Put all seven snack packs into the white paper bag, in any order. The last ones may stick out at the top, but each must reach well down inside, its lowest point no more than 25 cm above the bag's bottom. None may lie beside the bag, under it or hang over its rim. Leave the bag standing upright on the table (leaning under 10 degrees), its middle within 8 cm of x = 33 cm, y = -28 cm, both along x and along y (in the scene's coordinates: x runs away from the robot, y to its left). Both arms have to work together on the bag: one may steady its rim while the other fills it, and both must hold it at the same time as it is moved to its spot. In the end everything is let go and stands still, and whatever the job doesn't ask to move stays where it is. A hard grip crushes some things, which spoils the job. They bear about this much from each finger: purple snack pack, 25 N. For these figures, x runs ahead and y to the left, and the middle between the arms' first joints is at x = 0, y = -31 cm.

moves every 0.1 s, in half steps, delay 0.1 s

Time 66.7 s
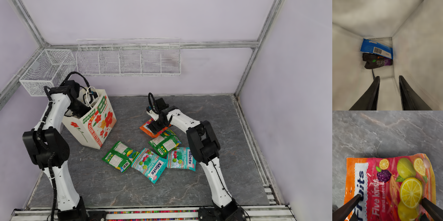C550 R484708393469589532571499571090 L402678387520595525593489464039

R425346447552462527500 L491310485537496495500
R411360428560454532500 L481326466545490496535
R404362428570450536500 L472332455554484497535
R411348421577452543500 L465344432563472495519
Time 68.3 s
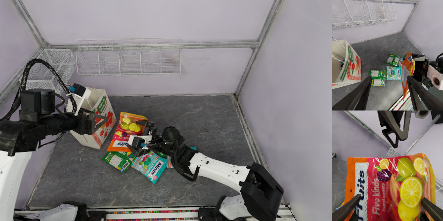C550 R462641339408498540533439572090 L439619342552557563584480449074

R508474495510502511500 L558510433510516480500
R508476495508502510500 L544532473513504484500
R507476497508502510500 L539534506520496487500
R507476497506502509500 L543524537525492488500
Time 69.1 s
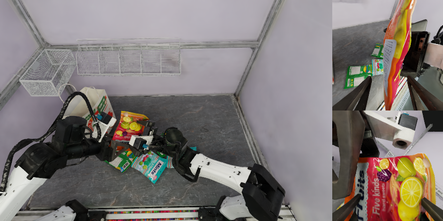C550 R462637337408491539535437569090 L458640328564560548573470439074

R499506504 L522456547529490485500
R499506504 L512450536527490484500
R499506504 L509450527526492486500
R499506502 L508454524523494486494
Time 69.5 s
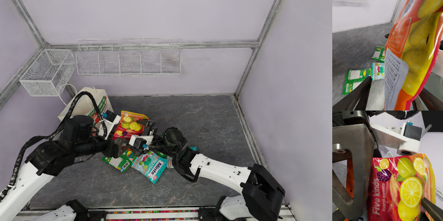C550 R462637338409491539536437569090 L461641331564558551574471440074

R499506502 L507456522523494486494
R499506502 L507458522522494488488
R499506502 L506458520522494488488
R498504499 L505460518521496490488
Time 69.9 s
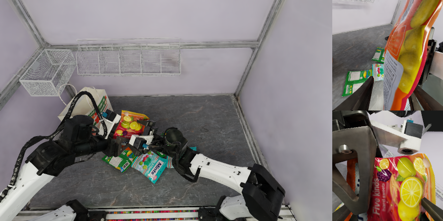C550 R463637338409491541537437569090 L461640332564556552575472440062

R498504499 L505464515518496490488
R498504499 L505468510515498491488
R498504499 L505476508510500492488
R498504499 L502484504506500494488
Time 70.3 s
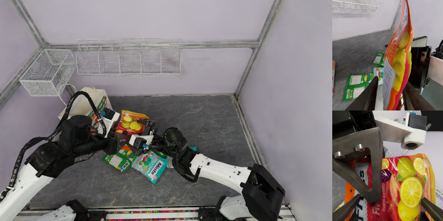C550 R463637338409491541537437569090 L462638334564552557575473439046

R497504501 L502492501502500497488
R499504502 L500496500501500498488
R497504501 L499498502500500500488
R498504499 L496498502500498500488
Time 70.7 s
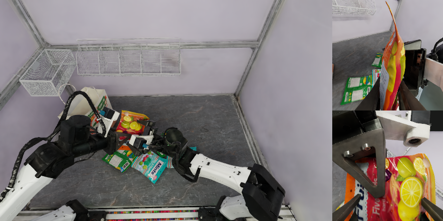C550 R463637338409491540537438569090 L462636334566549557574473438028

R498504499 L499498502500500500488
R499504502 L500498500500500500488
R499504502 L501498498500502500488
L501498498500502500488
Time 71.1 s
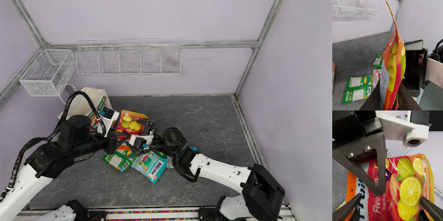C550 R463637338409491540537438569090 L462636334565549558575474439022

R498504499 L503498499500502500494
L501498498500502500494
L503498499500502500494
L503498499500502500504
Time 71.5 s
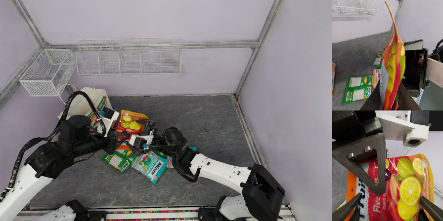C550 R463637338409491540537438569090 L462636334565549558575474439022

L501498498
L501498498
L501498498
L501498498
L503498499
L503496499
L501496498
L501496498
L501496498
L501496498
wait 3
R499502502501500498514
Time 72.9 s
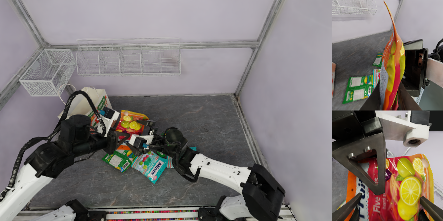C550 R463637338409491540537438569090 L462636334565550558574474438022

R498502503501500498508 L500498500
R499504502501500498506 L495498504
R502502504 L487500508
R522504495 L463492524503498499500
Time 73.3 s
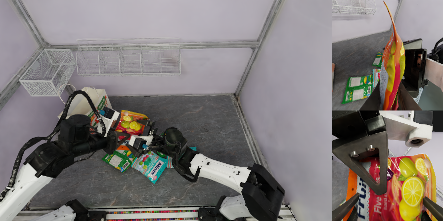C550 R462638338408492539535437569096 L462636334566549557574473438022

R542506487 L440486537504494501500
R556518484483502501500 L404468559509486504500
R561524480469502499500 L382446578517476506500
R530546498437506497500 L365428584525468509500
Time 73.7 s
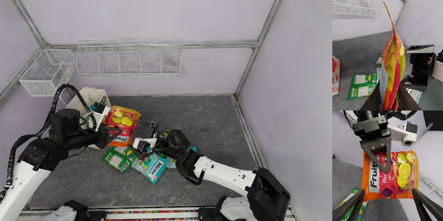C550 R467640335408494540535438570097 L451634341563549560577471443022

R501568520409514493500 L366436570522468514500
R474598536385524490500 L359446556518464516500
R462606544372534488500 L351450549516460520500
R464614536372546488500 L342450533513458520500
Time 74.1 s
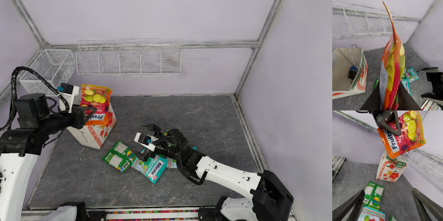C550 R466650337410515542535467587097 L426620354544541579590481460022

R474618529371556485500 L337450523513456520500
R488618518381568482500 L346458517507460522500
R498614513387576479500 L358466513503466521500
R514612504398584477500 L409494537489486517500
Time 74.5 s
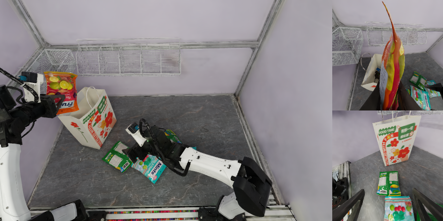C550 R459667340423549542554514583097 L399609359519536591598492483022

R525610497406590472500 L453520558478504512500
R537602491419594471500 L513554590462526507500
R545594486428598468500 L548580605451540502500
R559586483441602462500 L562582592452540500500
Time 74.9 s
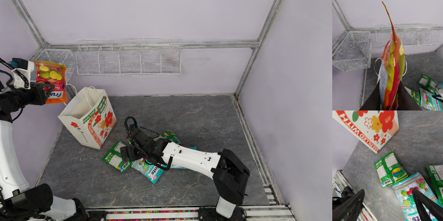C550 R458683339448577537582534545097 L391607371518543588598496482022

R565578480452604460500 L555580566455534499500
R576566478466606457500 L533560519467518500500
R586558475476606453500 L521538490477510499500
R589542477488600452500 L513530473481504500500
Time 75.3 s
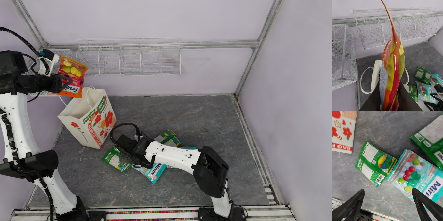C550 R461694335479592532597524497097 L398615386531556576594492467022

R592530479498594451500 L510518478490504501500
R586518485505576456500 L506518487492502502500
R580508490508562462500 L505520492490502501500
R566498498510542470500 L505508489
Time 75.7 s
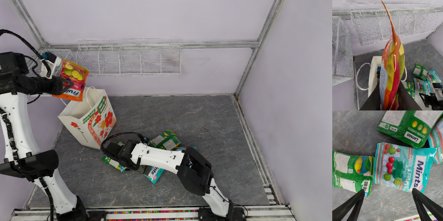C550 R467700330507595530591506460097 L399617384533560573594490466022

R553494503510528478500 L503502492
R542492506509516482500 L501504498
R536494507508510484500 L499504502
R532496506505508484500 L498504503
